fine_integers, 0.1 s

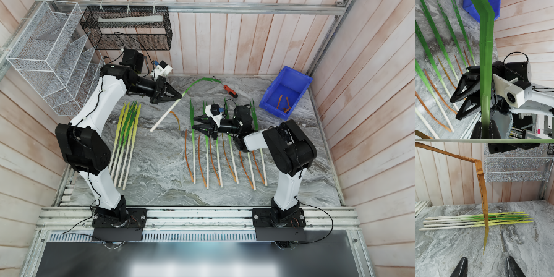R 328 14 174, 12 99 -1, 99 -12 -2, 31. L 377 77 276, 3 -89 -45, -22 -45 87, 8. Camera -140 -26 895, 48 -1 -88, 0 -100 1
32811,1418,17442,-13089,-11404,-12782,3148,37686,7681,27590,20367,-2051,1680,835

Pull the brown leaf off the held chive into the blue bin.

32881,1454,17438,-13115,-11381,-12741,3206,37442,7692,28304,20268,-2172,1823,520
